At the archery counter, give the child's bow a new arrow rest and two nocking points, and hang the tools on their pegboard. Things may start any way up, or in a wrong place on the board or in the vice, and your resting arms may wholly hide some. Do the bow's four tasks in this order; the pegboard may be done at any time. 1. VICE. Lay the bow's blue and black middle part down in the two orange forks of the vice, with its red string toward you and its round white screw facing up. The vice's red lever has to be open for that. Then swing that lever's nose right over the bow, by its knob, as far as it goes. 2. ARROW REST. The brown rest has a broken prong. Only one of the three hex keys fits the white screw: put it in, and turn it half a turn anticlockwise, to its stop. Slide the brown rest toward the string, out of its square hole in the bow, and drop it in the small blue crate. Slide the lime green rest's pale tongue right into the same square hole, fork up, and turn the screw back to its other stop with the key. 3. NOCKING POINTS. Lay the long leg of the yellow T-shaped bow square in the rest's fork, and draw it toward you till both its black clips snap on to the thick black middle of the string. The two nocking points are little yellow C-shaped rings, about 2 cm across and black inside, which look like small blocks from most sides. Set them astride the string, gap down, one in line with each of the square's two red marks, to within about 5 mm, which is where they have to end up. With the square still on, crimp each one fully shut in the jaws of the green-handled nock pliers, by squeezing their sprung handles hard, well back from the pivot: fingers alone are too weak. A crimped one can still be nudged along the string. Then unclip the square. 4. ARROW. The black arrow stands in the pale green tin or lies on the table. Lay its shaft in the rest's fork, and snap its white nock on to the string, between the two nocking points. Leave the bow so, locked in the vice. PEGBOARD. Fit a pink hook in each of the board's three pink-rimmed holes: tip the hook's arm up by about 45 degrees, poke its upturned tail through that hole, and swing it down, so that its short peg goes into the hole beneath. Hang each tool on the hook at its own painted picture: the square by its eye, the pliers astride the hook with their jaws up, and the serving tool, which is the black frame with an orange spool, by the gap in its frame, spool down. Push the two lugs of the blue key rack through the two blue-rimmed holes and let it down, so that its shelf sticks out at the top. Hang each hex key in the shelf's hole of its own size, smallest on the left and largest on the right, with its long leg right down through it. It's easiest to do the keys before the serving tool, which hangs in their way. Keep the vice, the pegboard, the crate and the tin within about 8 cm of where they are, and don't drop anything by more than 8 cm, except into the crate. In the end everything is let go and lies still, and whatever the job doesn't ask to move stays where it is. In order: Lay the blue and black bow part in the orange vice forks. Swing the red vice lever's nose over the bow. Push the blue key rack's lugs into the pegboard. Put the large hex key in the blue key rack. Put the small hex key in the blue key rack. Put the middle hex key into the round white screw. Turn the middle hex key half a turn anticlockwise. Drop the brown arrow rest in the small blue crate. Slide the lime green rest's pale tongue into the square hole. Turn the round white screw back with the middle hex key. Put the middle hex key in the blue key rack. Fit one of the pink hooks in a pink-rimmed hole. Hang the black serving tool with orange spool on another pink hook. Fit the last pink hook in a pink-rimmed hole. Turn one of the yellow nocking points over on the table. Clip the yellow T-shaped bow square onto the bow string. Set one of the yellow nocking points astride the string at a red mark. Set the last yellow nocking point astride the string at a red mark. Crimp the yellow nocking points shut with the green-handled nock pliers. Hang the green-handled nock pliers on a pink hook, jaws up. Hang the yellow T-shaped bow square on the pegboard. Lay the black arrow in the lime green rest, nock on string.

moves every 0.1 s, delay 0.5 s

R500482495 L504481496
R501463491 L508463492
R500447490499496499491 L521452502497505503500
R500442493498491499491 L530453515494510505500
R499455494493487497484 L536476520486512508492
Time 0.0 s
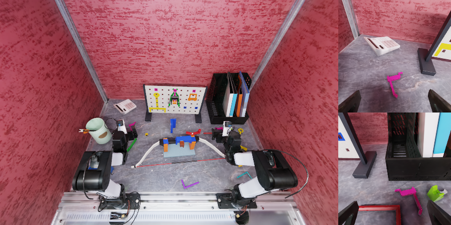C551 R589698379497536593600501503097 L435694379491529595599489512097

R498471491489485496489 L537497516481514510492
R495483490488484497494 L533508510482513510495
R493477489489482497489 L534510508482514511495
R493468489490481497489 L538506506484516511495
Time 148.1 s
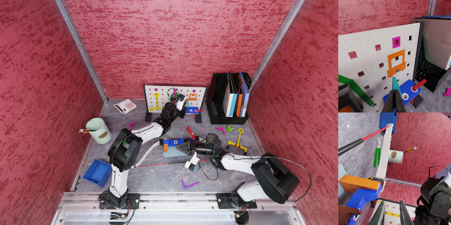C551 R515680336402516514483402489020 L530660403559512580581503441006

L499497501
L500497500
hold
hold
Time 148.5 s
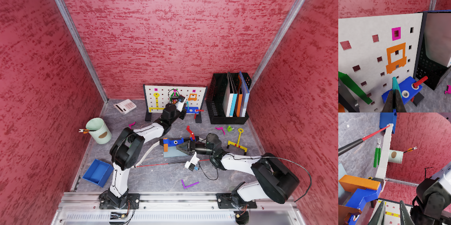C551 R515680336402516514483402489020 L530665404559514580580503441006

hold
L501500500500500502496
L501501499501500504496
L501501499501499506496
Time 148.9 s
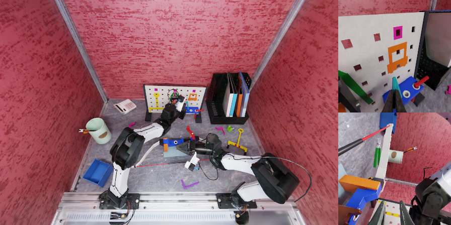C551 R515680336402516514483402489020 L530665404559513580580503440006

L501502499501499508496
L501502499501499508496
L500500499502498509496
L500498500503498508496
L500496500503497508496
L501495499503498508496
L501494499503498508496
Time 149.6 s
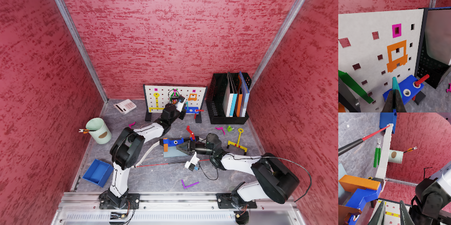C551 R515680336402516514483402489020 L530666404559515580580505440006

L502493498503498509496
L503493498503498509496
L504491497503499506496
L503491498502499505496
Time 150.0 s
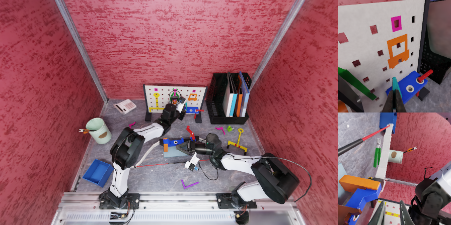C551 R515680336402516514483402489020 L529668405557518581580511441006

L502491498501499503496
L502491498501499503496
L502491498501499502496
L501492498
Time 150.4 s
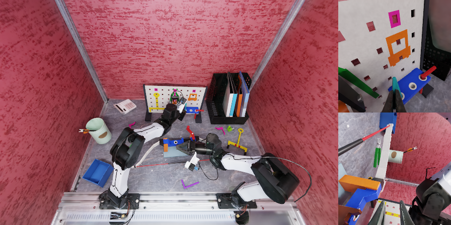C551 R515680336402516514483402489020 L529669405555520581580517442006

L500492498
L500492498
L500492499
L500493499
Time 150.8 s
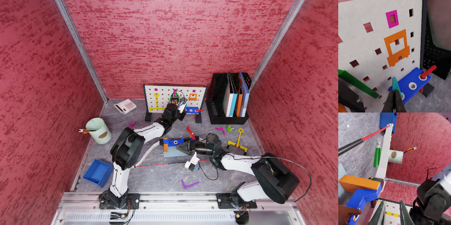C551 R515680336402516514483402489020 L529669405554521581580519442006

L500494499
L500495500
L501496500
L501497500
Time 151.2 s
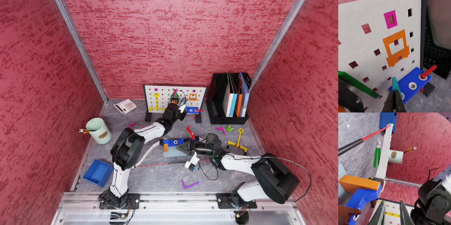C551 R515680336402516514483402489020 L529669405553522582580520443006

L501498500
L501498500
L501498500
L501498500
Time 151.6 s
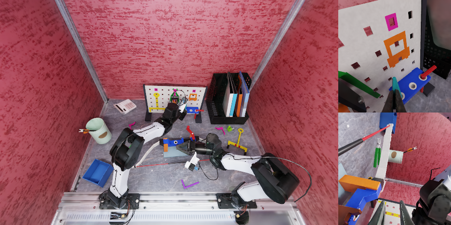C551 R515680336402516514483402489020 L529668404553522582580520443006

L501498500
L501498500
hold
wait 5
L500502500
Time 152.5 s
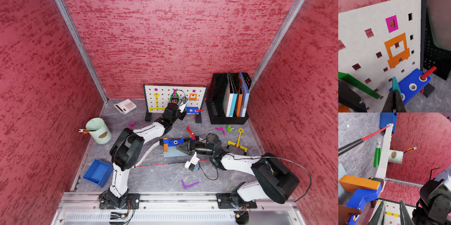C551 R515680336402516514483402489020 L529667404553521582580520443006

L500502501
L501504501
L501505501
L501507501499500501496
L501509501
L501510501
L501512501498500502496
L501513501497500502496
L501514501497500502496
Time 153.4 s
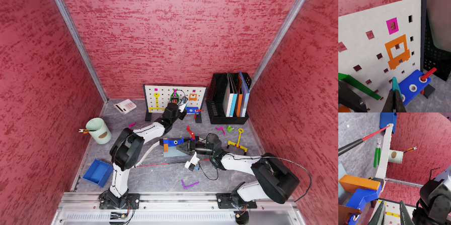C551 R515680336402516514483402489020 L529667404553521582580520443006

L501515501497500502496
L501517501497500502496
L501516501497500502496
L501516501497500502496
L501516501497500502496
L501516501497500502496
L501517501497500502496
L501516501497500502496
L501516501497500502496
L501514501497500502496
L500511501
L500506500
L500503500
L500502500
hold
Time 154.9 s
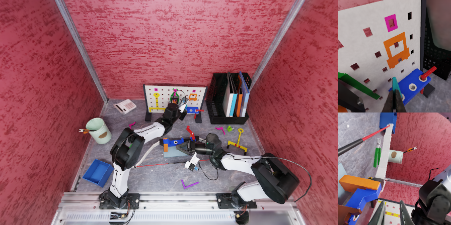C551 R515680336402516514483402489020 L530668405553522582580520443006

hold
L500507500
L500513500
L500519500500500500496
L500522500
L499521500
L499519500503500498496
L499516499503500498496
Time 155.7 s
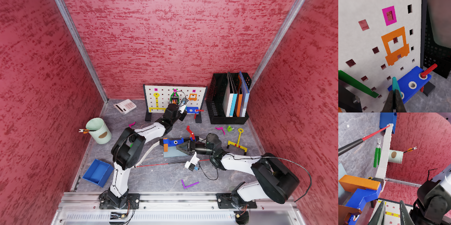C551 R515680336402516514483402489020 L530670405553523582580520443006

L500513499503500498496
L500509500503500498496
L500506500503500498496
L500506499503500498496
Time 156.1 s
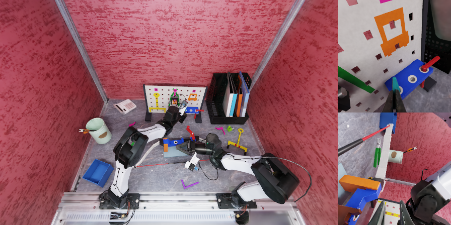C551 R515680336402516514483402489020 L530677405552525582579520443006

L499506499504500498496
L499504499503500498496
L499504499503500498496
L500501499503500498496
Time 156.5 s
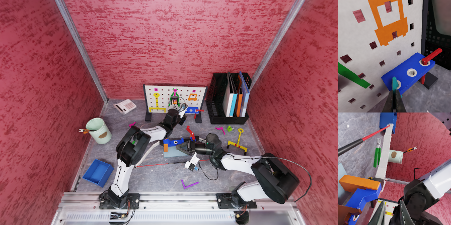C551 R515680336402516514483402489020 L530683405552525582580520443006

L500499499503500498496
hold
hold
hold
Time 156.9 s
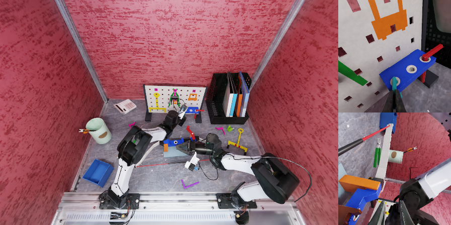C551 R515680336402516514483402489020 L530685405552524582580520443006

L499499499502500499514
L499499499502500499512
L499499500501500499509
hold
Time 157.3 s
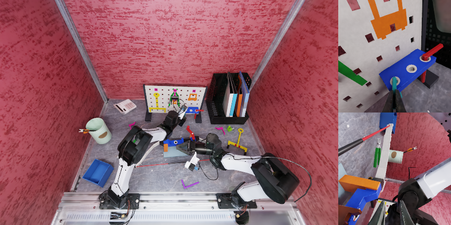C551 R515680336402516514483402489020 L530686405552524582580520443006

hold
hold
L500502500
L499502500
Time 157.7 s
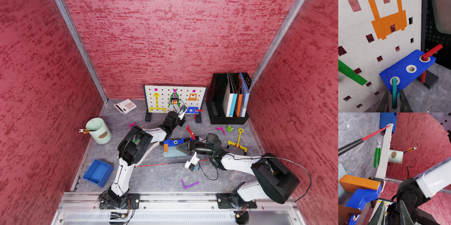C551 R515680336402516514483402489020 L530685405553522582580520443017

L499502500
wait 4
R495498500492501499500 L496500494
R489496500484502498500 L492498488
R485493499477504497500 L482491479
R484491501474506497500 L476474474501500499500
R490495502479506497500 L482459482504500496500
R493500501480506497500 L480448486504501495500
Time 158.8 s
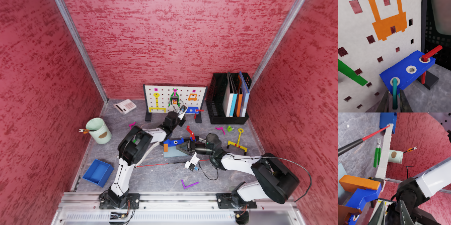C551 R515680336402516514482402489020 L530686405553521582580520443017

R494502501480506497500 L474456485501501497500
R492498499480506497500 L464466479496502500500
R494495501485505498500 L473474485497501500500
R495494501485505498500 L475475484496502500500
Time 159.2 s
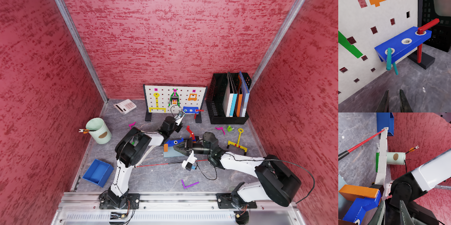C551 R510678334403520513480402505020 L524693397552530580579520442017

R495497500484506498500 L474479480494503501500
R493497497482506498500 L466480475492503503500
R494496498486505499500 L473478482495502501500
R495495499486505498500 L474478481495503501500
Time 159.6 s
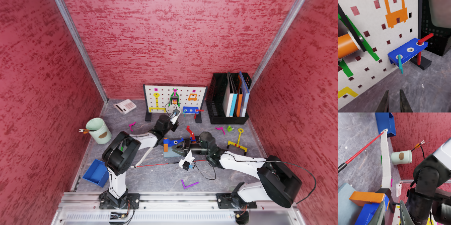C551 R508679334405527514477405523020 L516682392552528581579519442017

R494495499484506498500 L472483477493504503500
R493494497483506498500 L465484473492504504500
R495494497486505498500 L474483478495503503500
R496496497486506498500 L475483477495504503500
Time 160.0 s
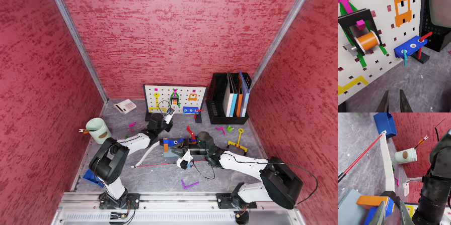C551 R507680332406531514475410537020 L508676387553533579579517441017

R496496496485507498500 L473487475492505503500
R494496495483507497500 L465484472491504504500
R495495497486506498500 L474483477494504503500
R496495497486506498504 L477479475495505502500
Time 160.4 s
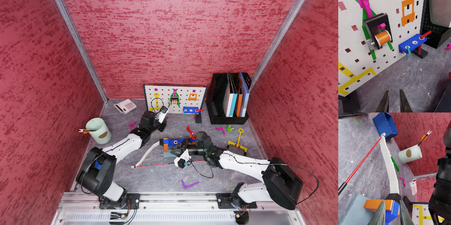C551 R505680331408536513475417549020 L499670383553537576578514439017

R497497495485507498500 L475478475495505502500
R496497493483508497500 L467473472495505502500
R496494496487507498500 L477473477497504502500
R496493496487507498500 L479473474497506502500
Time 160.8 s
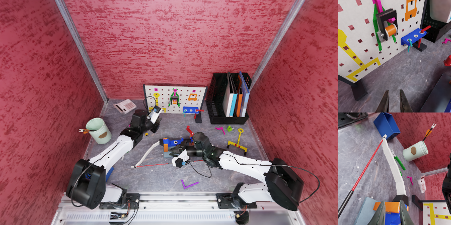C551 R504680329410541513475425561020 L489668377552544573578511438017

R497495495486508498500 L477477472495506502500
R496495492484509497500 L470476469494506502500
R497496491483510496500 L467472466494505502500
R497495491482511496500 L470472463494507502500
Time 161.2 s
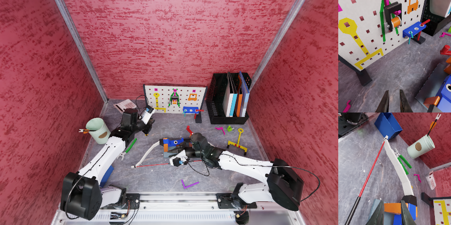C551 R504681326412546512475435571023 L480664372552550569577508437017

R498496492483511496500 L474476463493508502500
R499497491482512496500 L475478462492508502500
R499498490482513495500 L476479460492508502500
R500497491484513496500 L480483464492508501500
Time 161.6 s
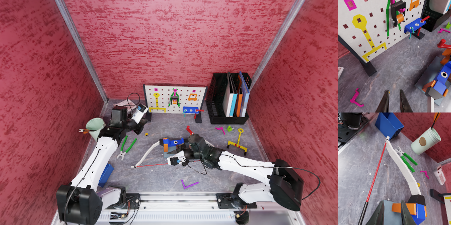C551 R503682324415551511478445581023 L470659367551555566576506436017

R500497489483515496500 L492491471494508500500
R501497488481517495500 L503497477495507498500
R501498486479519494500 L508497482497506498500
R502498486479520494500 L507494487499504498500
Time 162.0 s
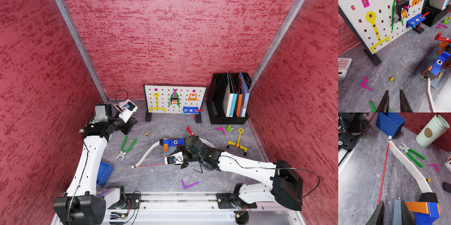C551 R502683320419558511483460590023 L458651360550560563576505435017

R505500485479522493505 L506493490500504498500
R506502485480523492505 L505492491501503498500
R507502486481525492500 L504491493501503498500
R508503488482526492500 L502492495
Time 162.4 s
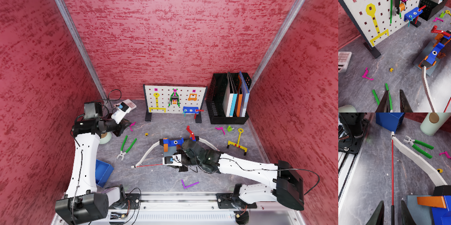C551 R502684315425565510492476597023 L453649355551564557574502432017

R510505489483527492500 L501494497
R511507489484528492500 L500498499
R512509489486529492500
R512511490487529492500
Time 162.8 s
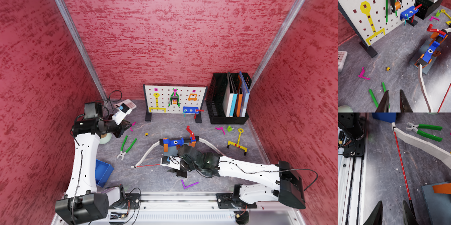C551 R503686309432573510509494599027 L455649353553565555572500430017

R514513492489530492500
R514515493490530492500
R516519494492531491500
R518522495494531490500
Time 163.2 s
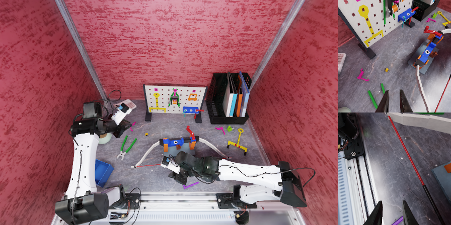C551 R506689303442580512530508595027 L455648352555564554571500429017

R522524496496532490500
R525526497498533490500
R527527498500531490500
R528528500502529490500
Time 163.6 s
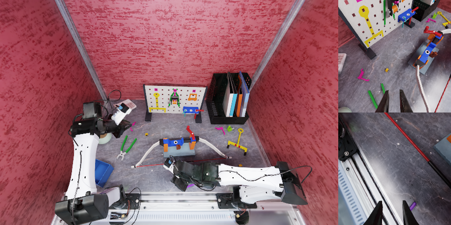C551 R510693298452586517553514583027 L455648352555564555571500429017

R527526502503525491500
R521518505503519493500
R519514506504516495500
R517513506504513495500
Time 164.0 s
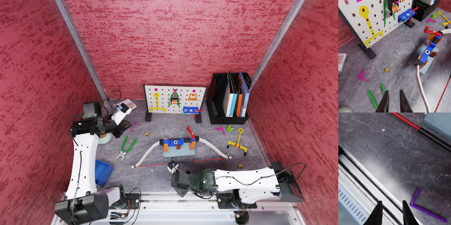C551 R514698295464590523574513566027 L455648352555564555571500429017

R517514504504512494500
R517514504504511494500
R517513504505510494500
R517512504505509494500
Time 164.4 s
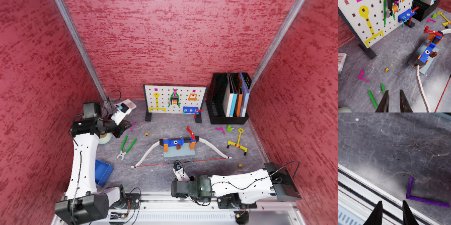C551 R520704293474592530586508550027 L455648352555564555571500429017

R517512504505509494500
R515511505504508494500
R513509506504506495500
R512507506504504495500
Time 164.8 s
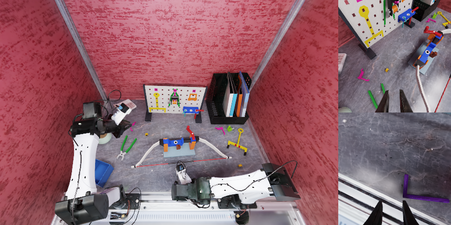C551 R522706293478592533591507542027 L455648352555564555571500429017

R511506506503503495500
R509505505503502495500
R509505505503502495500
R508504504503502496500
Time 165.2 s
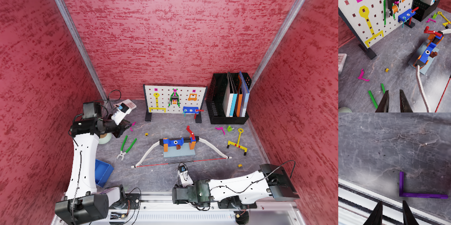C551 R524708293481591536593505536027 L455648352555563555571500429017

R506503503502501497500
R504501502
R502501501
hold
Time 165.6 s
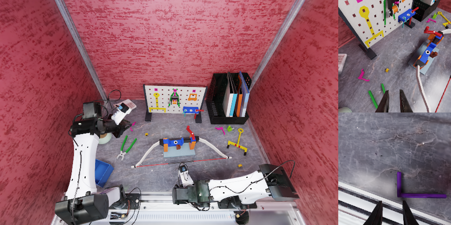C551 R525709293483591537594504535027 L455648352555563555571500429017

hold
hold
hold
R499507504
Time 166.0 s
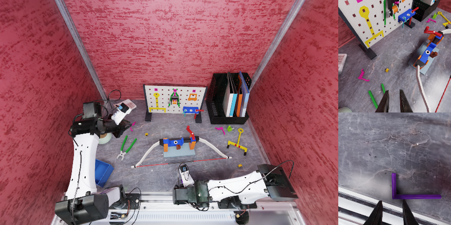C551 R527710294486591539594500533027 L455648352555563555571500429017

R498513507
R497515508
R493513508
R491509506500499503500
R490508504500499503500
R491506503500499503500
R492506504
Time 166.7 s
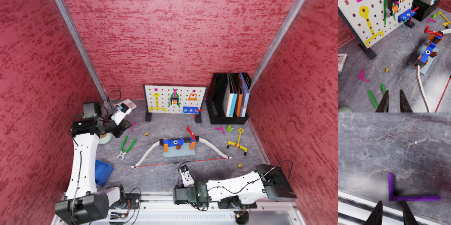C551 R528712295488591540594498533027 L455648352555563555571500429017

R493506505
R494504504
R494503504
R493502503
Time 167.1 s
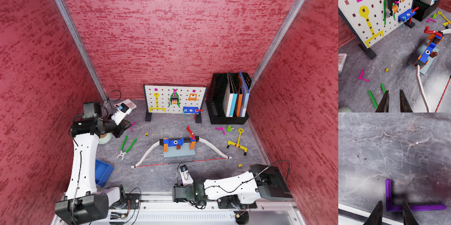C551 R527716297489591540594497533027 L455648352555563555571500429017

R494502503
R495501502
R495500501
R495500501
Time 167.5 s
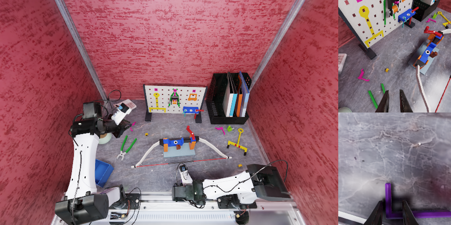C551 R527718297488591540595498533027 L455648352555563555571500429017

R496500501
R496500501
R497500500
hold
